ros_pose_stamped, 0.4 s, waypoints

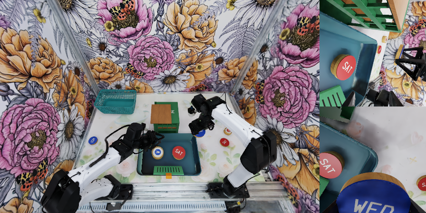R 278 -170 175, 6 4 -100, 46 -89 -1, 79. L 224 50 174, 34 -81 -48, 22 -43 88, 42. Camera -133 47 886, 64 1 -77, -1 -100 -2
right_pose: {position: {x: 0.2778, y: -0.1696, z: 0.1747}, orientation: {x: -0.971, y: -0.235, z: -0.033, w: 0.012}}
right_gripper: {position: 0.0793}
left_pose: {position: {x: 0.2243, y: 0.0498, z: 0.1740}, orientation: {x: 0.840, y: 0.184, z: 0.092, w: 0.503}}
left_gripper: {position: 0.0424}

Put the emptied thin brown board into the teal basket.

right_pose: {position: {x: 0.2403, y: -0.1093, z: 0.1846}, orientation: {x: -0.959, y: -0.281, z: -0.029, w: 0.024}}
right_gripper: {position: 0.0686}
left_pose: {position: {x: 0.2712, y: 0.0980, z: 0.1867}, orientation: {x: 0.765, y: 0.185, z: 0.111, w: 0.607}}
left_gripper: {position: 0.0423}
